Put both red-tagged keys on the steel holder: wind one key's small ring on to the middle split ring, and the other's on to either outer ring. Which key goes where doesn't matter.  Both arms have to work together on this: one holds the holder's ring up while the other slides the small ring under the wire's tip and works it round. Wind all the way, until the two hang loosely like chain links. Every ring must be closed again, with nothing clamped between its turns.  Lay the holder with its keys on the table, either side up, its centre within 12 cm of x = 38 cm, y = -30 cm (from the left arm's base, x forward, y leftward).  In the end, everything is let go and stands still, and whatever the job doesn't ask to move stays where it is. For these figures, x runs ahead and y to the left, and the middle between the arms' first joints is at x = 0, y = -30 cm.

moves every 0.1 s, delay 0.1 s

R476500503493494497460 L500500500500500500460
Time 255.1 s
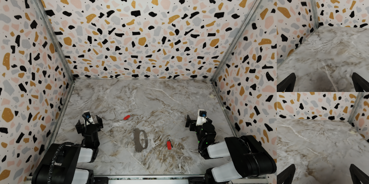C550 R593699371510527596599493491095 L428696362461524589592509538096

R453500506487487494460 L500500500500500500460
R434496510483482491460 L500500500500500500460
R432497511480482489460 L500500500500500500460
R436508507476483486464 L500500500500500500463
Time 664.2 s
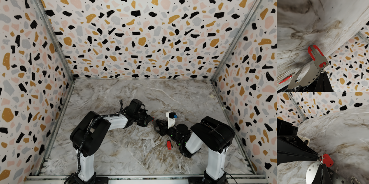C550 R530704365434519573572543554002 L526704368576558529517440578002

R508506504498504498500 L503496497
R508506504498504498500 L503496497
R507506504498504498500 L503496497
R507506504498503498500 L502496497
R507506503498503498500 L502497497
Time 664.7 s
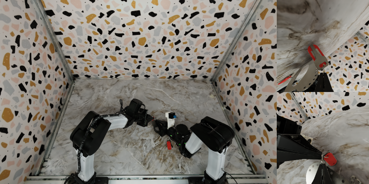C550 R530704365434519573572543554002 L527704368576558529516439578002

R505506503498503498500 L502497497
R504506502498502498500 L502498497
R504506501498502498500 L501498497
R504506501498502499500 L501498497
R503505501498502499500 L501498497
R503505501498502499500 L501498497
R503505501 L501498497
R503505501 L501498497
L501499497
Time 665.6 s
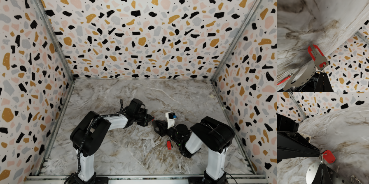C550 R532707365436523573575543551002 L528703367577557529517438577002

R499494500 L498501499
R496493499503498502500 L495504501
R496493498502498502500 L494505503
R496493498502498502500 L494505503
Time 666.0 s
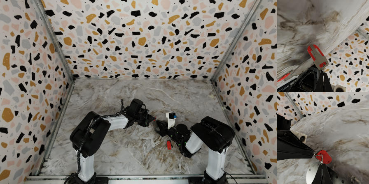C550 R532708365438524574576542550002 L529702366578556527517438577002

R497493499502498502500 L495505503
R497493500502499502500 L494504501
R498493500502499502500 L494503500
R498495499 L494502500
R498496499 L493501500
R498498499 L493502499
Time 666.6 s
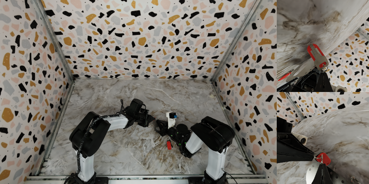C550 R532706366437521575575543551002 L528702366578556527518439577002

L492504499
R499500500 L493505499500500502500
L493506499
L494507499
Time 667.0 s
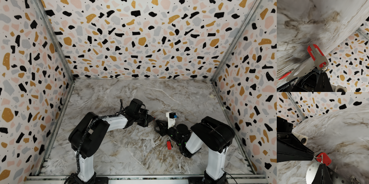C550 R532706365436521574574543552002 L528702366578557527518438577002

R500500502 L495507498499501503500
R500500502 L495508497499501503500
R500500502 L494509497499502503500
R500500502 L495507498499502503500
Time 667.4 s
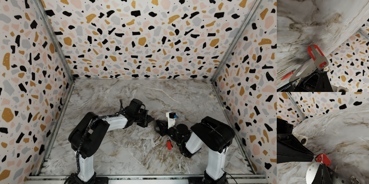C550 R532706365436521574574543552002 L527703365577558526520439577002

R500501502 L495507498499501503500
R500501502 L497506499
R500501502 L498504500
R500501502 L498503500
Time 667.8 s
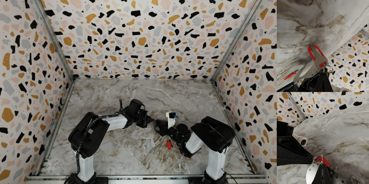C550 R532706366436521574574543552002 L526704364576559525521440577002

L498503500
L498503501
L498503501
L499502500
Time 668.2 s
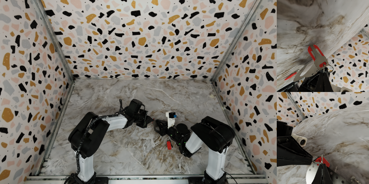C550 R532706366436522574574543551002 L526704364576560525522440577002

L499502500
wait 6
L500502501
L499502501
L498503503
L497505504
L498505504
L499505502
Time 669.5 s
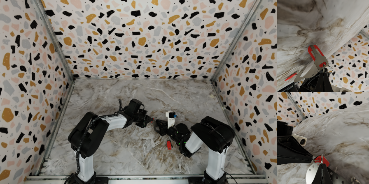C550 R532706366436522574574543551002 L525704365576560526521440577002

L501504501
L501503500
L501503500
L501503500
L501503500
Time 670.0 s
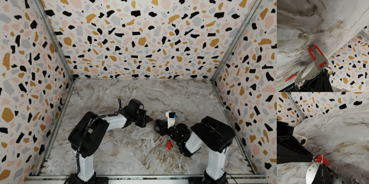C550 R532706366436522574574543551002 L525705365576560526522440577002

L501502501
L501502501
L500502501
L500502501
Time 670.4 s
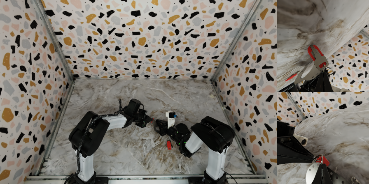C550 R532706366436522574574543551002 L525705366576559525522440577002

L499502500
hold
L499502499
L499502499
L499502499
L499502500
L499502500
L499502499
L499502499
L499502500
L499502500
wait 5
L499501500
R501501500501500499500 L499500500
R501501500502500498500 L499499500501499500500
R501501500502500496500 L499498500502499499500
R501502500503499495500 L500497500503499499500
R501503500503499493500 L500496499503498498500
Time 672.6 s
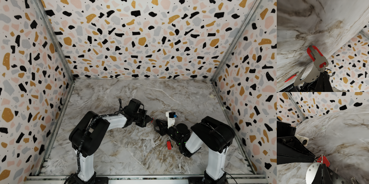C550 R531705366436521574574541553002 L525705366576559526521439576002

R500502501504500493500 L500495498504498497500
R500502500504500492500 L500494497504498497500
R501502502504500492500 L501492497504498497500
R500501501504500491500 L501492497504497497500
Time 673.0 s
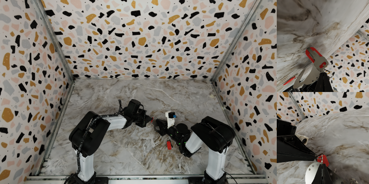C550 R532705366437520575576536555002 L525705367576557530519436574002

R499502501504500492500 L502491495504498497500
R499502501503500492500 L503491494503498497500
R499503501502500493500 L505490493503499497500
R499503501502500494500 L505490492502500497500
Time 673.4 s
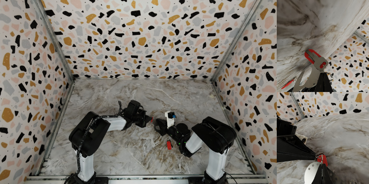C550 R532704367438520575577530556002 L525705368575556534517433573002

R498503501501500495500 L505491492502501497500
R498503501500500496500 L504491492501501497500
R498503501500500497500 L503491492
R498503501500500497500 L503491492
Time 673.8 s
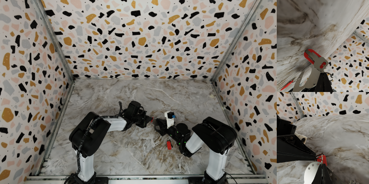C550 R532704367438521576578527556002 L525705368575556535516433572002

R498502501 L503491492
R498501500 L503491492
L503491494
L503492497
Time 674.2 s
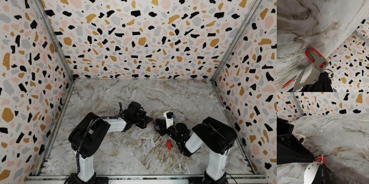C550 R531705367438522576578525557002 L525705366576556534516433573002

L503492500
L503492501
L502492502
L502492502
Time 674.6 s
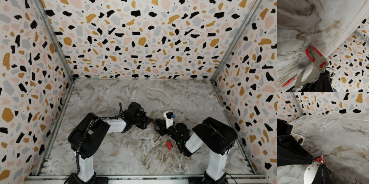C550 R531705367439523576579525556002 L525705365576556534516434573002

L502493502
L502494502
L502496501
L502497501
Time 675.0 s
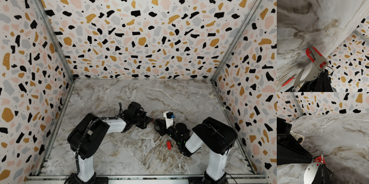C550 R531705367439523576579525556002 L525704365576555534516433573002

L502497501
L502497502
L502497502
L501498501
L501498501
L501498501
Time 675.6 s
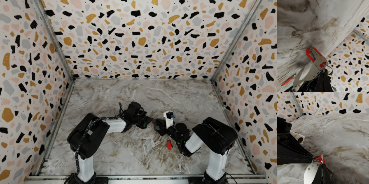C550 R531705367439523576579525556002 L526703366577554534516432572002

L500499501
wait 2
L501499501
L501499501
L502498502
L503498502
L503497502
L504498500
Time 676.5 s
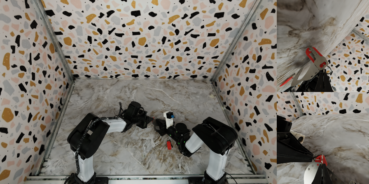C550 R531705367439523576579525556002 L526702366577553535515432572002

L504499499
L504499498
L504498499
L503499499
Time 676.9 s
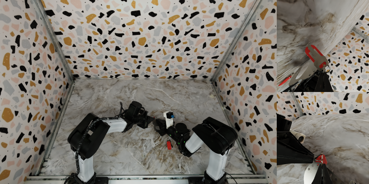C550 R531705367439523576579525556002 L528702365578553534516431571002

L502499500
L498502501
L496504502499498502500
L495504502
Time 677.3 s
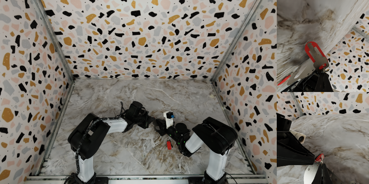C550 R531705367439523576579525556002 L528701365578553534516431571002

L495505503499498502500
L494505503499498502500
L494506503
L495506502
L495506502
L495506502
L495506502
L495506502
L496506501
L496506501
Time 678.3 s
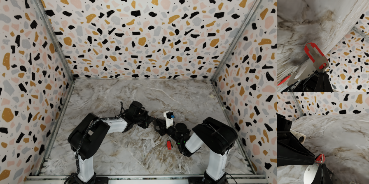C550 R531705367439522576579525556002 L528701366578553534516431571002

L497505500
L497505500
L498504500
L498503500
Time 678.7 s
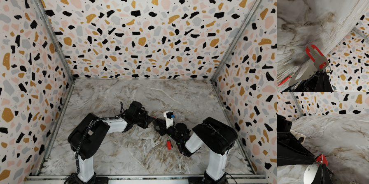C550 R531705367439522576579525556002 L527702366577554534516432572002

L500503499
L500502499
L500502499
L500502499
L500502499
L500502499
L500502499
L500502499
hold
L500502499
L500502499
L500502499
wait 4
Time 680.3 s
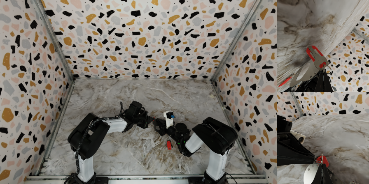C550 R531705367439522576579525556002 L527702366577554534516432572002

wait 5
L500501501
L500501501
L500502502
L502500502
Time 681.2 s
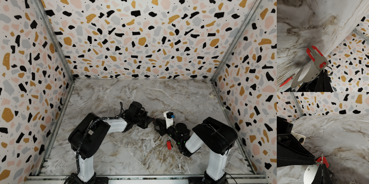C550 R531705367439522576579525556002 L527703366577555534516433572002

L502499502
L503498502
L503498502
L503497502
L503497502
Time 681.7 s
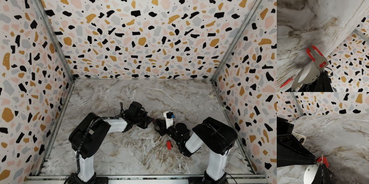C550 R531705367439522576579525556002 L527704366576555534516433572002

L502496502
L502496502
L503496502
L502496502
L502496502
L502496502
L502496502
L502496502
L502496501
L501497501
L501498501
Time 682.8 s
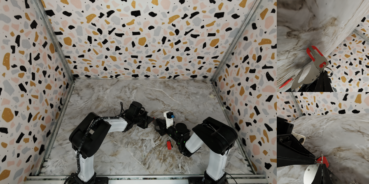C550 R532705367439522576579525556002 L527704366577554534516432572002

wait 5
L500498500
L500498501
L500498501
L501498501
hold
hold
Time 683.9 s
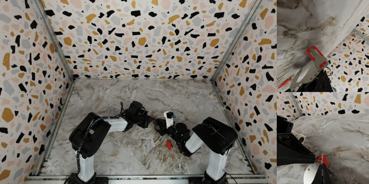C550 R532705367440522576579525555002 L527703367577554534516432572002

hold
hold
hold
hold
L499499500
hold
L500499500
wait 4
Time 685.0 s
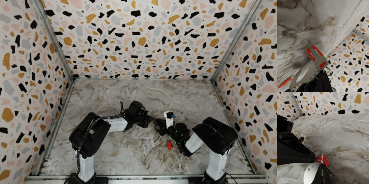C550 R532705367439522576579525556002 L527703367577554534516432572002

hold
R500500500500499500490
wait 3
L500498501
hold
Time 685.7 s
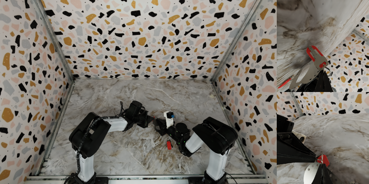C550 R532705367439522576579525556002 L527703367577555534516432572002

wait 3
R501501501
R503501502
R503501502
R503502502
R502502502 L500499500
R502502502 L500498500
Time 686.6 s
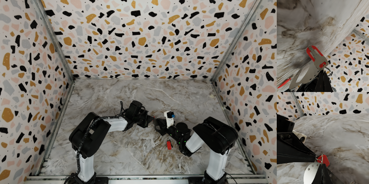C550 R532705367438522575578526557002 L527703367577554534516432572002

R501502501 L500498500
R500501500 L500497500
L500498500
L500498500
L500498500
L500498500
L500498500
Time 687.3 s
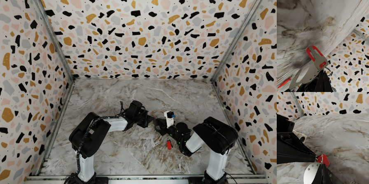C550 R532705367438522575578526557002 L527703367577554534516432572002

L500498500
L500498500
L500498501
hold
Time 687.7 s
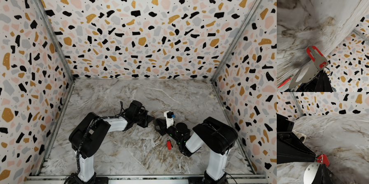C550 R532705367438522576579525556002 L527702367577554534516432572002

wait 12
L500499501
hold
hold
hold
hold
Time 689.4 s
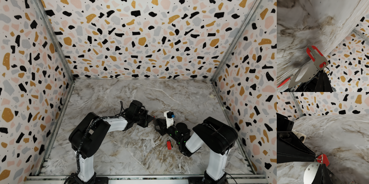C550 R532705367439522576579525556002 L527702367577555534516433572002

hold
hold
hold
hold
hold
hold
hold
L501499501
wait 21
L500500501
hold
L499501502
L499501503
L499501503
L499502503
R500502499 L499502502
R500502498 L499502502
R500502499 L499502502
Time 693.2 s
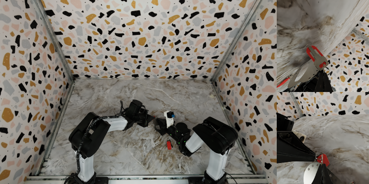C550 R532704367439521576579525556002 L527702368577554534516432572002

R500502499 L499502502
R500502499 L498502502
R500502499 L499502502
R500502498 L499502502
R500502498 L499502502
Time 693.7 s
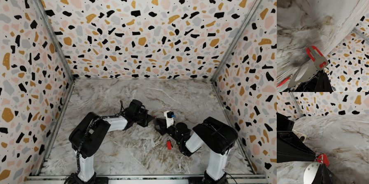C550 R532704368439522576579525556002 L527702368577554533516433572002

R500502499 L498502502
R499501498 L498501502
R500501499 L499501502
L498501502
L499501502
L499501501
L499501501
L499501501
hold
hold
hold
hold
L499500501
L499500501
L499499501
L499498500
L499498500
L499498500
L499498500
L499498500
L499498500
L499498501
L499498500
L500498500
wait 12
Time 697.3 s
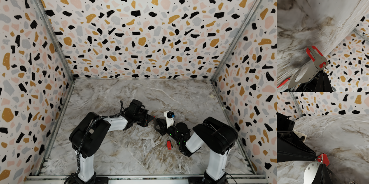C550 R532704367439522576579525556002 L527702368577555533517433572002

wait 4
R500501499 L501498500
R499501499 L501497501
R499502498 L502496501501501498500
R498503497499499500499 L503494501
R497504496498498499499 L505492501502502497500
R495505495498498499499 L506489501503502496500
R495506495498497499499 L507488501503502496500
R494506494497497499499 L508487501503502495500
R494506494497497499499 L508487501503502495500
R494506494497497499499 L508487501503503495500
R494506494497497499499 L508487501503503495500
R494506494497497499499 L508487501503503495500
R494506494497497499499 L508487502503502496500
R495506494497497499499 L508487502503502496500
R494506494497497499499 L507487502504502496500
R494506494497497499499 L506488503504502496500
R495506494497497499499 L506488503504502496500
R494506494497497499499 L506488503503502496500
R495506494498497499499 L506488503503502496500
R495506494498497498499 L506488502503502496500
R495506495500497496499 L506489502503502496500
R496506495502496494499 L506489501503502496500
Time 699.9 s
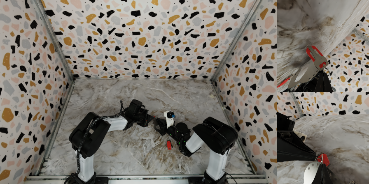C550 R532704367438521576579525557002 L527702368577555533516433572002

R496506496504496492499 L506490501503502497500
R497505497505496490499 L505491500502502497500
R498505498507496488499 L505492500502502497500
R499505498508496487499 L504493500502502497500
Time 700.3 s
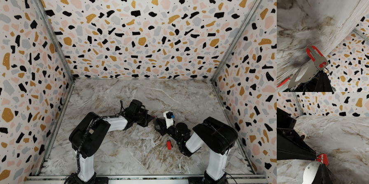C550 R532704367439521576579514560002 L527702368577555533516433572002

R500505499509497487499 L504494500501502498500
R500505500508497487499 L504495499501502498500
R501504500507498488499 L504495499
R501504501506498490499 L503495499
